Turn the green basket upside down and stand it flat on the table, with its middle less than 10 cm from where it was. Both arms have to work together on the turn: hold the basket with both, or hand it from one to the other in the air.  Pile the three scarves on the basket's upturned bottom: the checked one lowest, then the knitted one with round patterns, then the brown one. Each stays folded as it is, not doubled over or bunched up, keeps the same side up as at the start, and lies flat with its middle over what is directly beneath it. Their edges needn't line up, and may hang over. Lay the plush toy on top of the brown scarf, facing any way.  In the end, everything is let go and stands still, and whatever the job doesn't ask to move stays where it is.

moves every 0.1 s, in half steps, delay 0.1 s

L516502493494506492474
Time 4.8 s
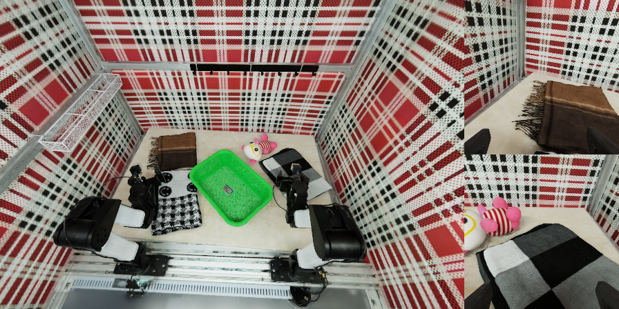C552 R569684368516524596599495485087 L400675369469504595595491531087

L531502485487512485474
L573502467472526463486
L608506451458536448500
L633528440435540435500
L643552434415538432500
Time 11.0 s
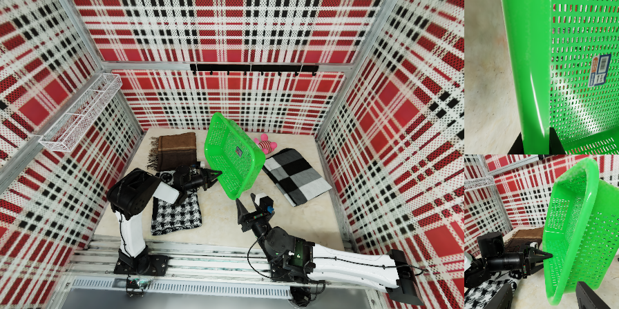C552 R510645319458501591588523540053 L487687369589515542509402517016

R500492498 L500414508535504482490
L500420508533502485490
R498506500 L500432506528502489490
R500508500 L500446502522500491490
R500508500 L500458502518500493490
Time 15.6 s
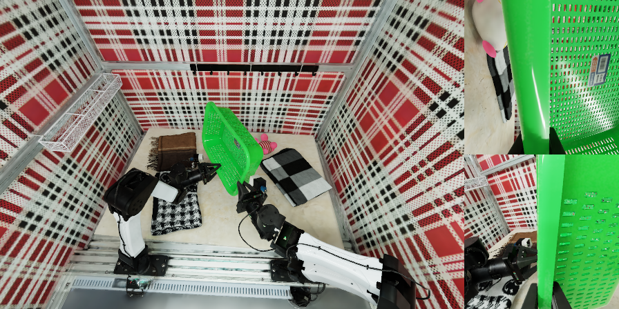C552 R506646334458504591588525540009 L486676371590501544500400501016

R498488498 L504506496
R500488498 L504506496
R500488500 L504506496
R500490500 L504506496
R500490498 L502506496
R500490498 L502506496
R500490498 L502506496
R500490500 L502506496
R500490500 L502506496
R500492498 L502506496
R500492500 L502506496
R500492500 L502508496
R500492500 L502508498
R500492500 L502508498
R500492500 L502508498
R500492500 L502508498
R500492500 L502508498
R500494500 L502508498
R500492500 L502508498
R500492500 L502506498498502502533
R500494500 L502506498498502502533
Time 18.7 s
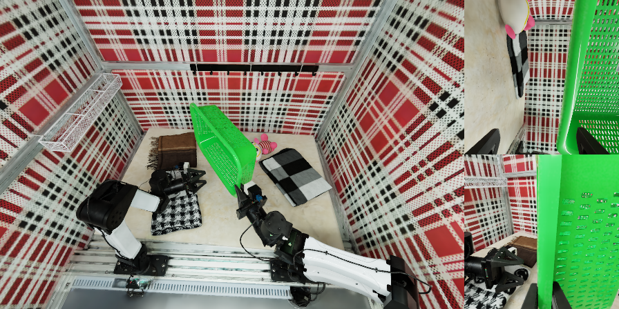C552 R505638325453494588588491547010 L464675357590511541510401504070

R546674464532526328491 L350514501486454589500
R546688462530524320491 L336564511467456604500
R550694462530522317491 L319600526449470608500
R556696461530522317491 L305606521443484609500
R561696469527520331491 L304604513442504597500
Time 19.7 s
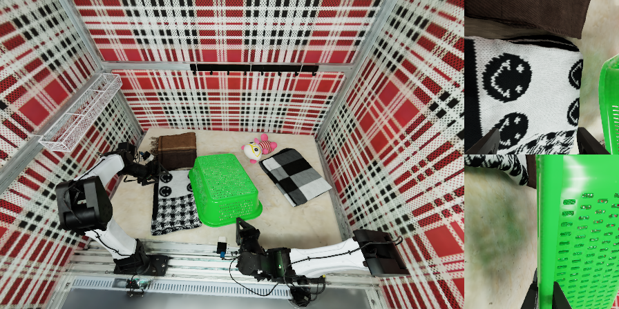C552 R505679309464526590508405530010 L411691367551585517582447520070

R575616513494514452491 L427522479477514527500
R571612511490512454491 L447510482485504523500
R574626509484510451491 L455506486491496520500
R576642505478506445491 L456504498495492518500
R578650499471502443491 L456504504495490518500
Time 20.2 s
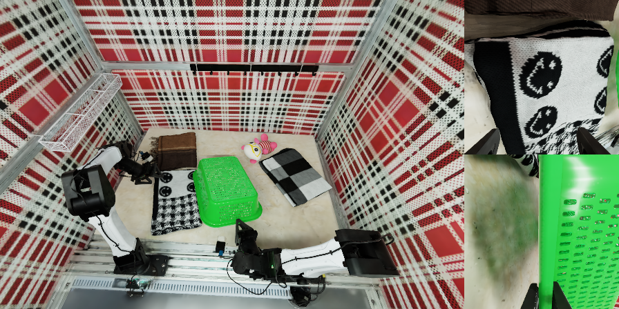C552 R505685311468528591509406532010 L407693364549587506586451513070

R580656494467500443490 L456504506497488518500
R580658488463496444490 L460504506497488516500
R581658484461494444490 L470508503497490514500
R583646480464494446514 L480506503496494510500
R583636476468494445513 L490502504498496506500
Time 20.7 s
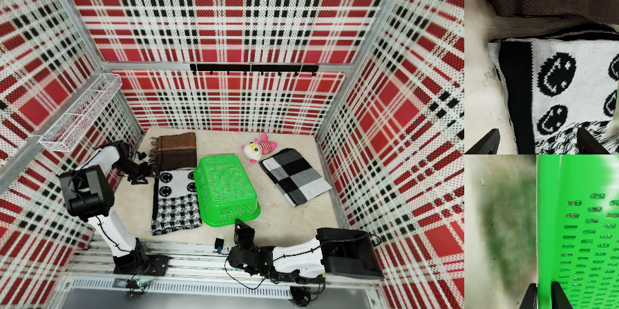C552 R504694314470537588507409540012 L402694364542591506589458518070

R587620472474494447510 L496502506
R597590480486502447500 L500502502
R607566469494506446500
R614548457498508446500
R618518449500508446500
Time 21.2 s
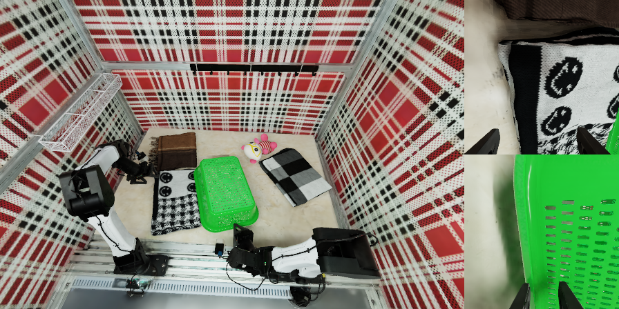C552 R502699306461548579504415553023 L401694364540591506589459519070

R628494460505514442500
R637490484511518437500
R640486496517518433500
R636496508521516433500
R631508520523514435500
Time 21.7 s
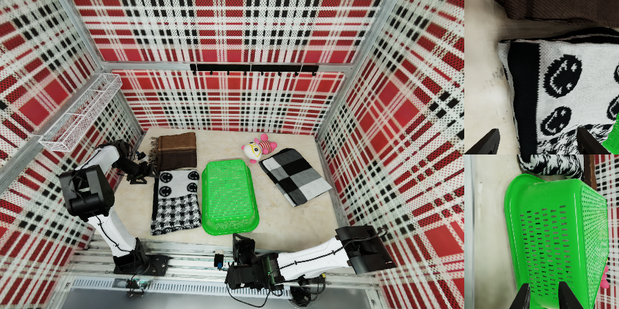C552 R502691297459553574506420560023 L401694364541591506589459519070

R625524531525512437500
R620536537527512437500
R610536535527510439500
R604534533528508443500
R599532532528506445500
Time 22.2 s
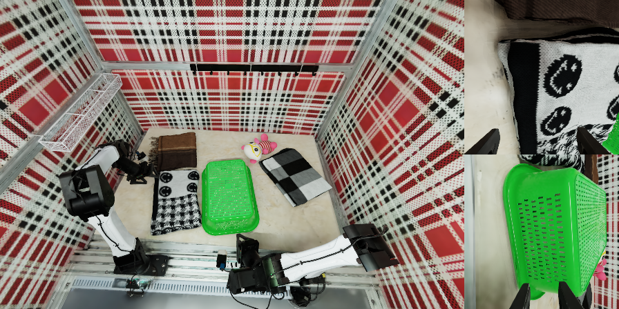C552 R506690297464555575504420560023 L401694364541591506589459519070

R595532530526506447500
R585528524522504449500
R571518519516502457500
R557510514510500464500
R547506512509500470500
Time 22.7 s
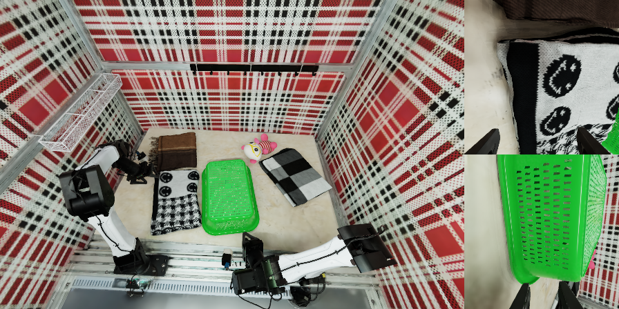C552 R513693299473552581495415553023 L402694364541591506589459519070

R538506508505500474500
R530504507503500478500
R526504505503500482500
R518504503501500486500
R512502501500500490500
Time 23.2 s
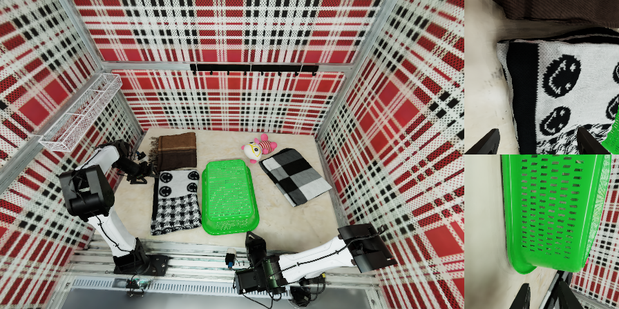C552 R517694300478553582488415551023 L402694364541591506589459519070

R506502500
hold
hold
hold
R496500498
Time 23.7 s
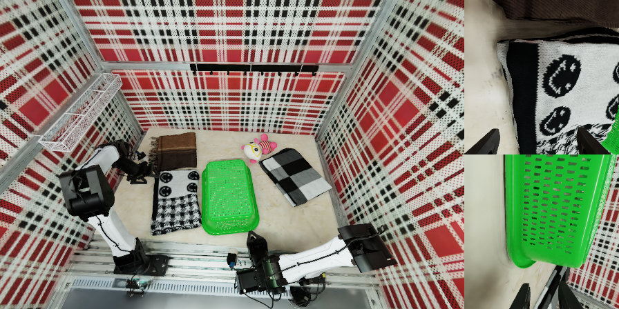C552 R518694300479553582485415551023 L402694364541591506589459519070

R496500498
R496500498
R496500498
R496500498
R496500498
R494498498
R496498498
R510496506494512504531
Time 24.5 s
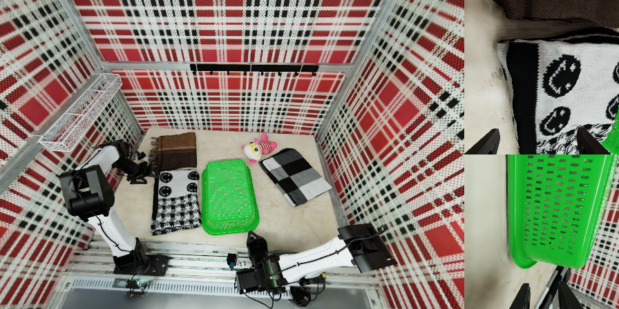C552 R518694300479554582485416551023 L402694364541591506589459519070

R527496515486524507531
R563494531471556513517
R598494544455580518500
R622496551445598524500
R634502548439604529500
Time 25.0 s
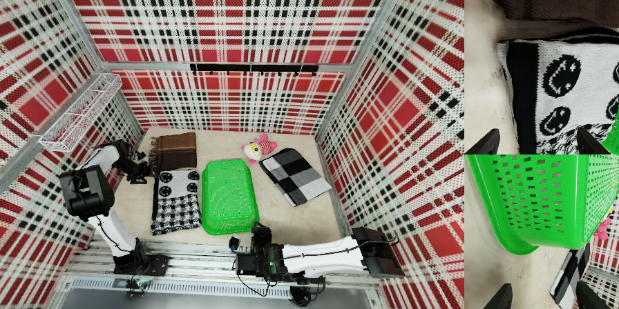C552 R529691309502567575519426565053 L402694364541591506589459519070

R632512540439604535500
R622516537440600543500
R606520535446594552500
R592518540455592560500
R580518549465588568500
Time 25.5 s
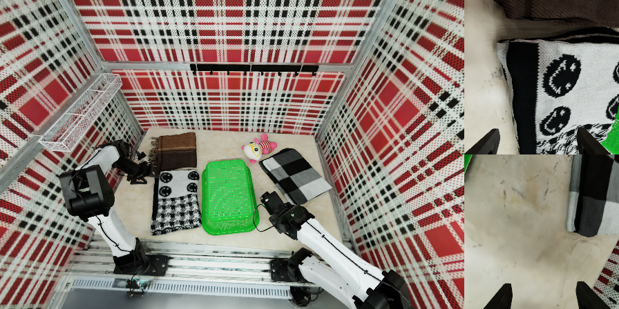C552 R560690320527590535584461537053 L402694364541591506589459519070

R575518561475590573500
R573518569487594577500
R573514577499598576500
R574516583509604576500
R576518587515608575500
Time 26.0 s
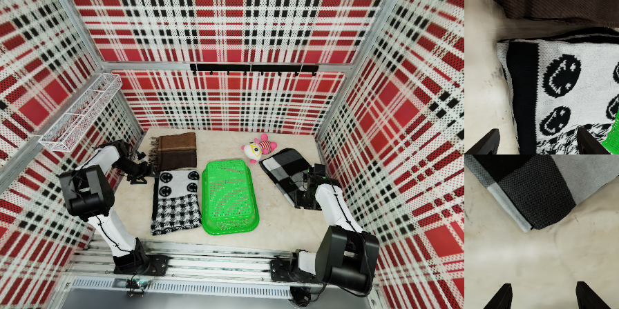C552 R583694333502599514596502471053 L402694364541591506589459519070

R574520587521608571500
R574518589523608569500
R551512574522586555500
R533506561518564545500
R508502540513538529500
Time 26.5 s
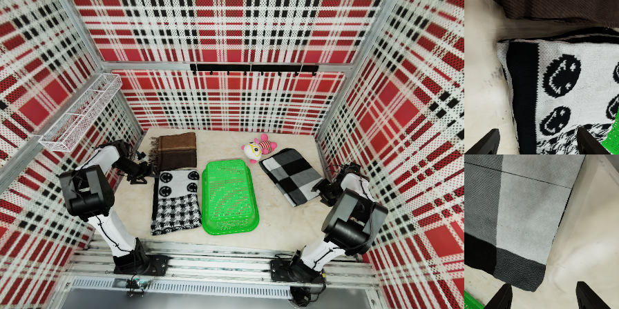C552 R600697346483594530555535424053 L402694364541591506589459519070

R495500526509520520500
R491504514505510514500
R492506508503506512500
R492506506502504510500
R494508504500504508500
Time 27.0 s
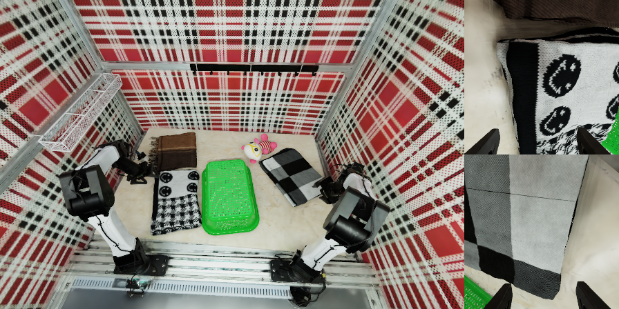C552 R599697349479591535546541421053 L402694364541591506589459519070

R496506502500502506500
R498506500
hold
hold
hold
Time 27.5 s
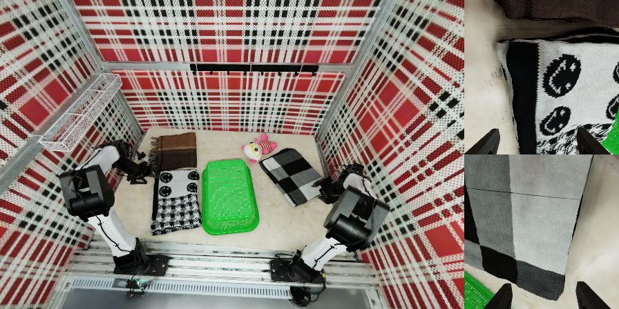C552 R599697350477591536544542421053 L402694364541591506589459519070

hold
R498512500 L498512502
R496524500500504500500 L498524502502502500500
R494548498498506500500 L498548504502504500500
R488570497498508500500 L496566508502506500500
R490576496496506500500 L494568510
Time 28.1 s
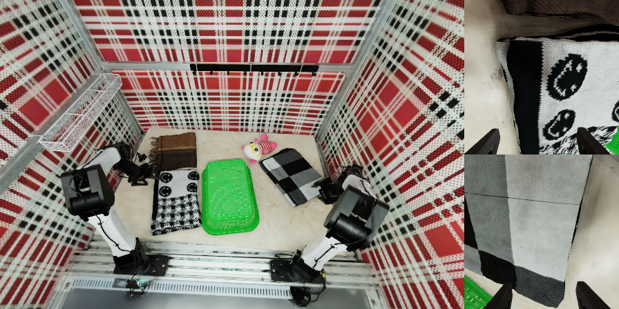C552 R599702350478590537542543420053 L402699363542591504589458518070

R494568500 L495562512
R498548506 L495542514506502502500
R498534504502500494500 L495530514506502502500
R496522502500500494485 L495518512506500502480
R494518498498500496485 L494512510504500502480
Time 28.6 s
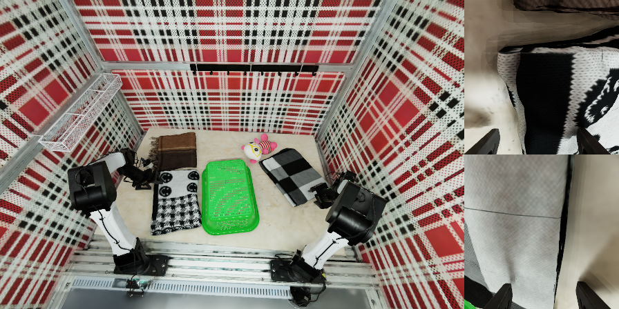C552 R599711350478590538540543419047 L402708364542591504589458516061

R492514496498498496474 L494508506502500502467
R492516492496498498482 L490508504502500504477
R490516490494498498469 L490510502500500506460
R489516486494498498478 L490512500500500506471
R489516486494498498491 L492510500498500506488
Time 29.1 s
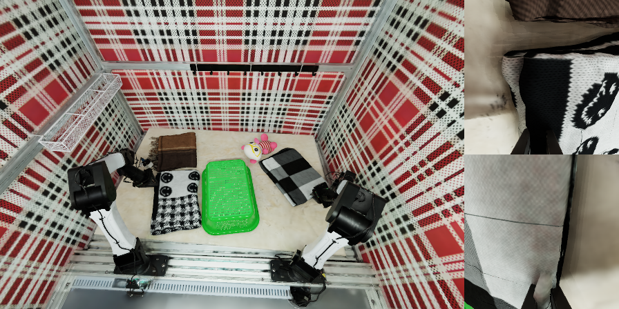C552 R599711351479590539540544420009 L402708365544590506588456516009

R489516486494498498491 L494508498498500504492
R489512486492498498491 L494508500498500504492
R489512486492498498491 L494508500498500504492
R489510486492498500491 L496506500
R489510486494498500491 L496506500
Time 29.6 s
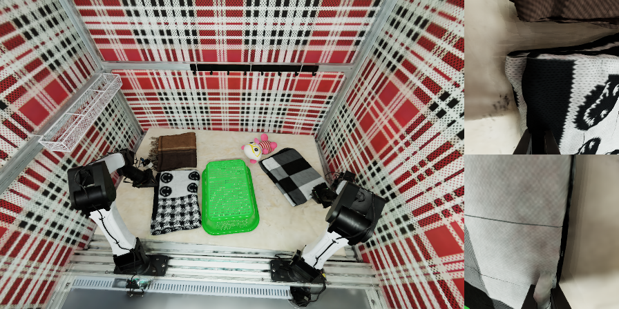C552 R599711351480590540540544420009 L401709365543590506588456516009

R489510486494498500491 L496506500
R489510486494498500491 L496504500
R491510488494498502491 L496504500
R491510488494498502491 L496504500
R491508486492498502491 L496502500
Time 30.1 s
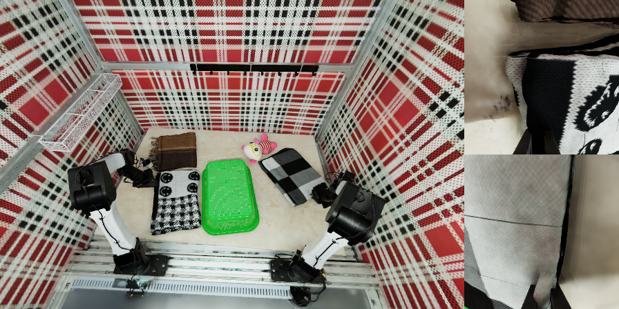C552 R599712351481590540540544420009 L401709365543590506589457517009

R491510486492498502491
R491508488494498502491
R491508488494498502491
R491508488494498502491
R491508488494498502491
R491508488494498502491
R491508488494498502491
R492502490 L500492498500500498492
R492496492496498502491 L502484496502500496492
R488478497500498504491 L510464492503498488492
R486462501504498506491 L517446487505498482492
R483436513510500510491 L529414481509492470492
R483412527519502511491 L541382472512486459492
R482378553533502515491 L558344463520478447492
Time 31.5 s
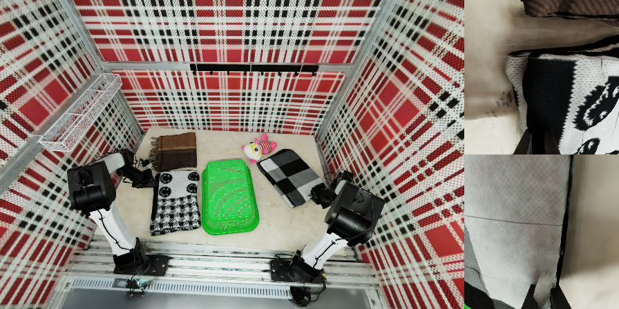C552 R596710349477591536539542418009 L401706363545589506587455519009

R483350575545504516491 L576320457523472437492
R478328595557506520491 L590306452527462429492
R473314603563506521491 L596304452529456423492
R465308610567506525491 L598302452533448420492
R463304614569506527491 L594298456536446418492
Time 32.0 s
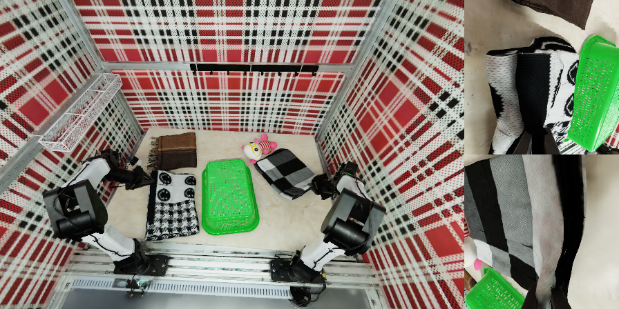C552 R591690359472580553532560427009 L409681354560574530569433529009

R463298616573508527491 L585292466543444420492
R465288616575508527491 L575286477549446422492
R467276610579508525491 L561282487551452426492
R471262605581506522491 L552278492551460432492
R474252593581506520491 L544272498549472440492
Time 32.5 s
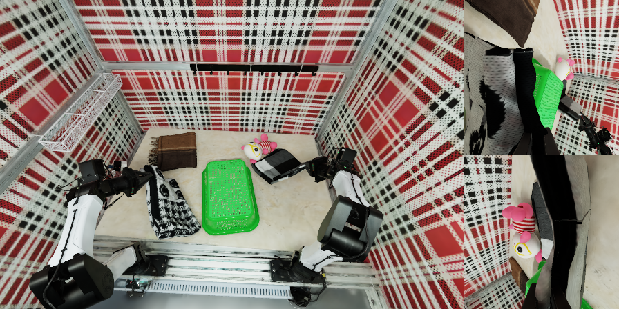C552 R583669376467558574516581444009 L417653349554546571532411533009

R480240585581504518491 L538276496546482450492
R483224571581504514491 L526278497540488462493
R486214557581502512491 L518264497543490476493
R480214539579500511491 L516262493545496486493
R471218523576500507491 L521278487542504492493
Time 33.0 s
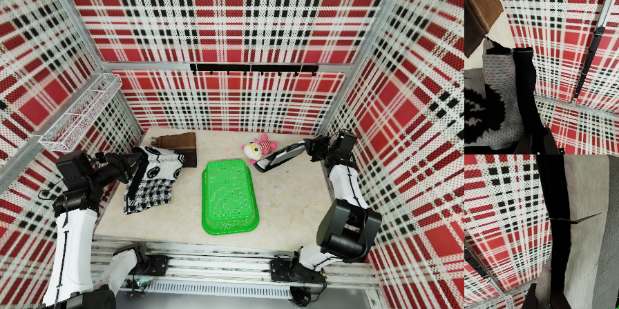C552 R579643390467533589501594466009 L416622354544526586506404526009

R450236508570498505491 L525312479534508495493
R436248497566500501492 L529340473528512497492
R415264486562500499491 L534372464524514497492
R405274478560502497492 L536388460524516499492
R385294473558502497492 L540408458524518501492
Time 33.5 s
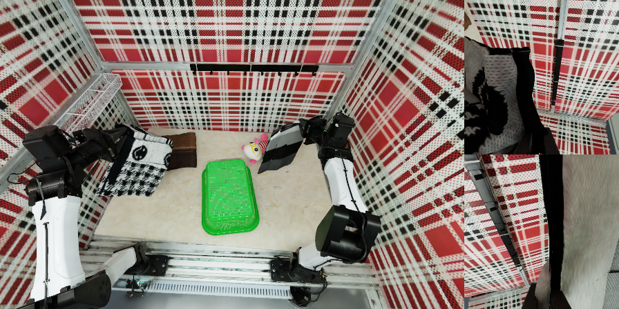C552 R564623394465518592496598479009 L414602357539521590501402522009

R375310471554504498492 L540416458526520503492
R363332470552506500492 L540424458526520503492
R359342470548510502492 L540428458528520503492
R361346470548512504492 L540426458528520505492
R365346474548514508492 L540424458530520505492
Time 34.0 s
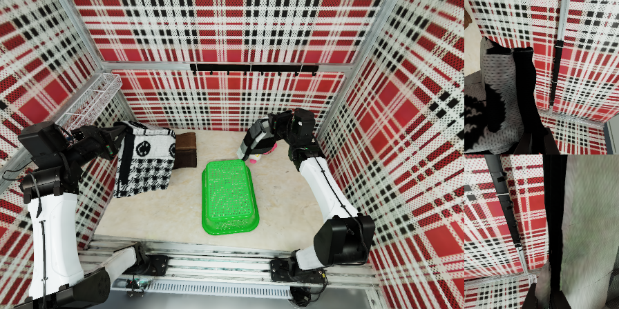C552 R528619392460517590503598482009 L414601357539522589500403524009

R373346482546516510492 L540424458530520505492
R378356493545516512492 L540426458530520505492
R390364499543516514492 L538434462528518505492
R404366500541516518492 L531450473522516505492
R426360501541516520492 L519472487514512503492
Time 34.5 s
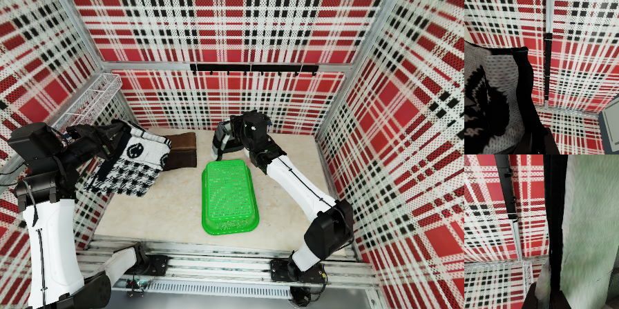C552 R493618389461517590509598485009 L418592352544512589503401512009

R442352501541516522492 L508494504504508502492
R464352498541514524492 L498508510
R476354497539512524492 L495514512
R496362498535510524492 L492514510494496500492
R508364502535508526492 L492510506
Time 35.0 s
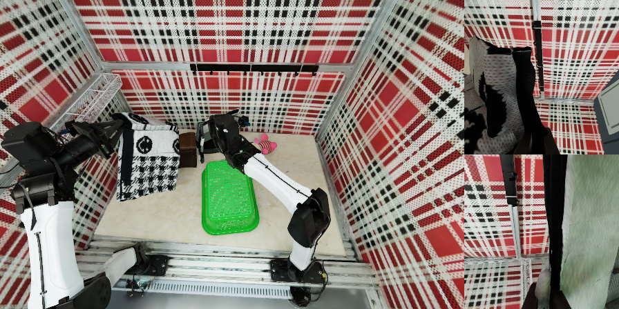C552 R478617389464514592510599489009 L419590352548510587504400509009

R518366499533506527492 L494508502
R522368497533504527492 L496506500
R520366497533504527492 L498506500
R520366495533502527492 L500506500
R520366495533502527492
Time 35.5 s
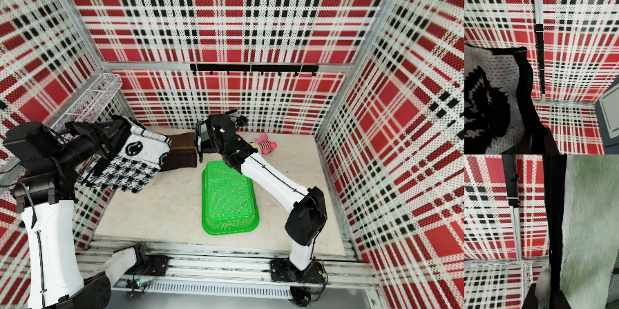C552 R479616390466514593510599489009 L418591352546511588504401510009

R518368495533502527492
R518374495531502525492
R516394495527500523492
R516424495521500517492
R510450496515500511492
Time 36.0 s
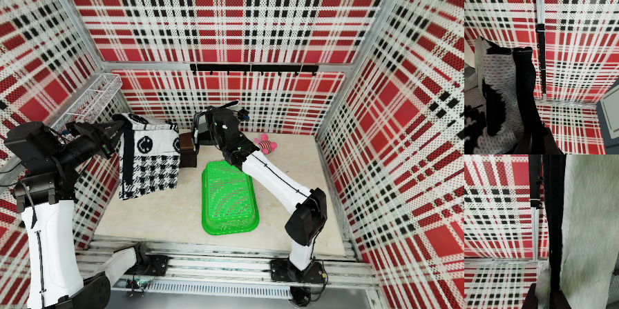C552 R479604389466502594503600499009 L419592352546511588504401511009

R510466494510500508492
R508472494508500506492
R508480494504500504492
R506488496
hold
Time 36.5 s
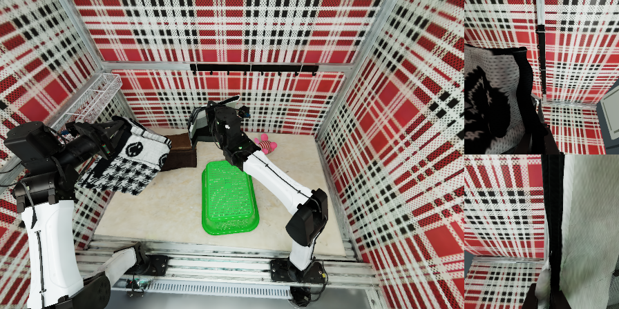C552 R480599389466496594499600504009 L419592353546511588504401511009

R500506500
R498510502
R498510502
R498508502
R498508502
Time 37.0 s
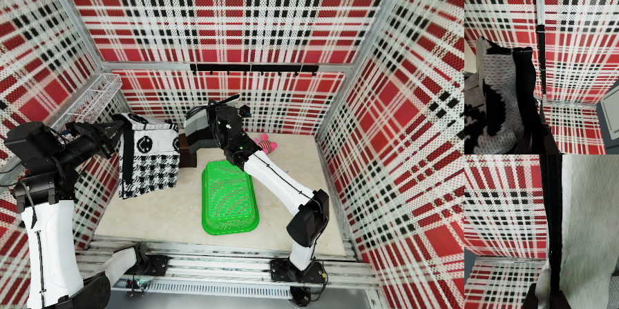C552 R480599389466496594499600504009 L419592353546511588504401511009

R498508502
R498508502
R498508502
R498508502
R498506502
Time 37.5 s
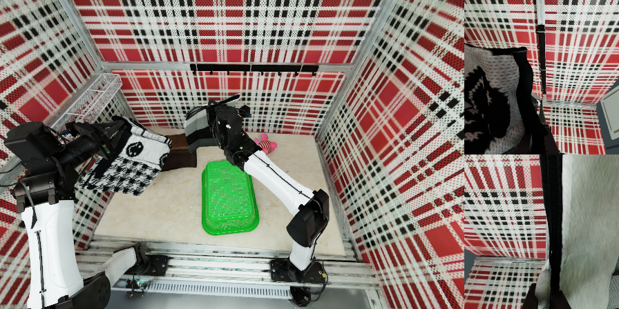C552 R480599389466496594499600504009 L419592353546511588504401511009

R498506502
R498504502
hold
hold
hold
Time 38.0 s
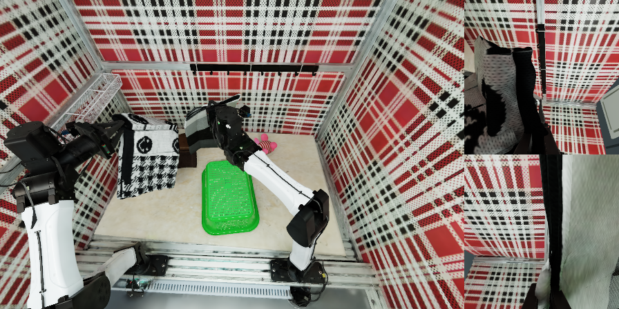C552 R480600389466497594499600503009 L419592352546511588504401511009

hold
hold
hold
hold
hold
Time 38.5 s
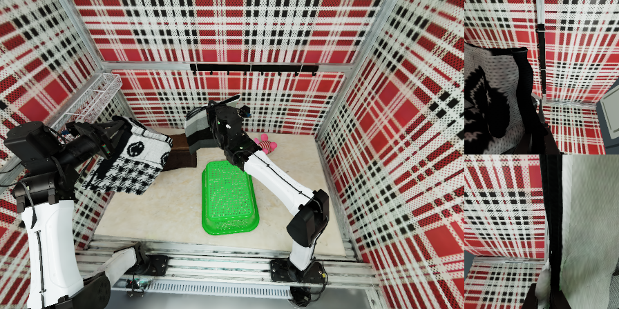C552 R480600389466497594499600503009 L419592352546511588504401511009

hold
hold
hold
hold
hold
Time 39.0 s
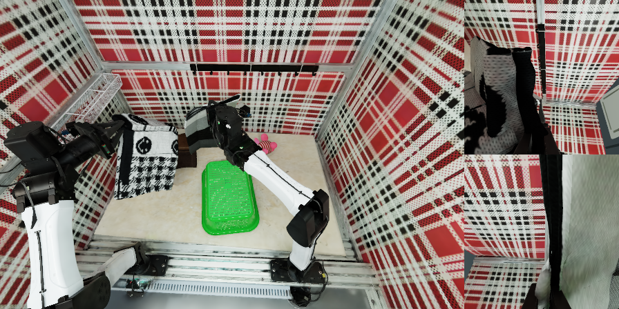C552 R480599389466497594499600503009 L419592352546511588504401511009

R498504500
hold
R498504502
R498504500
hold
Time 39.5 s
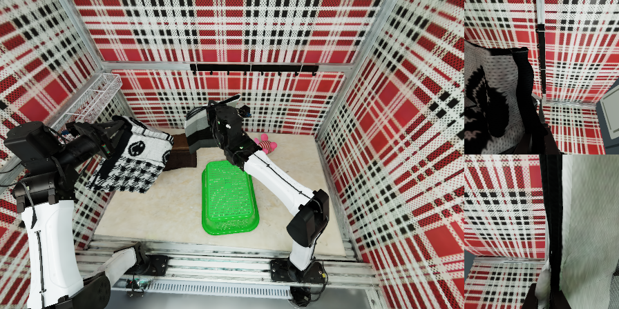C552 R480599389466497594499600503009 L419592352546511588504401511009

hold
hold
hold
hold
hold
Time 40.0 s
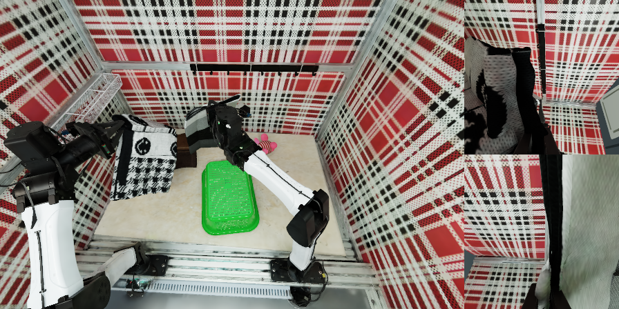C552 R480599389466497594499600503009 L419592352546511588504401511009

hold
hold
hold
hold
hold
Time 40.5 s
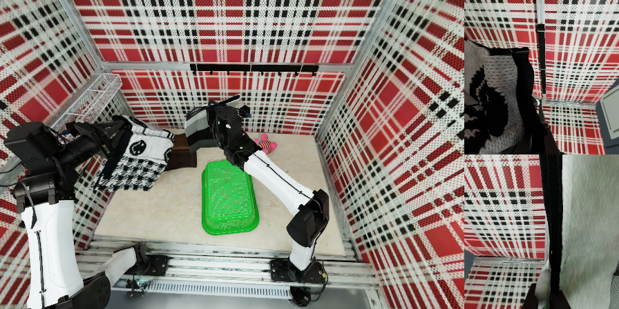C552 R480599389466497594499600503009 L419592352546511588504401511009

hold
hold
hold
hold
hold
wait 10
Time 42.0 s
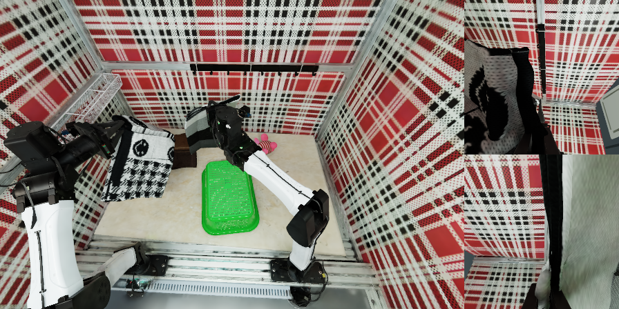C552 R480600389466497594499600503009 L419592352546511588504401511009

hold
hold
hold
hold
hold
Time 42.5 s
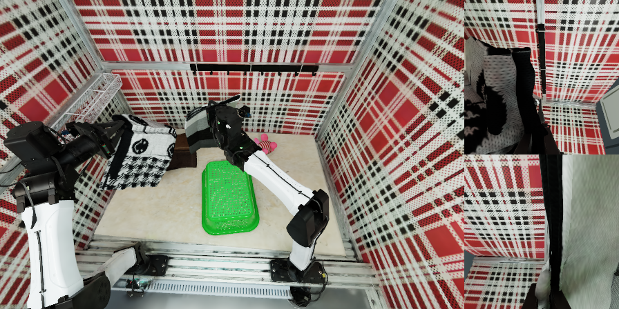C552 R480600389466497594499600503009 L419592352546511588504401511009

hold
hold
hold
hold
hold
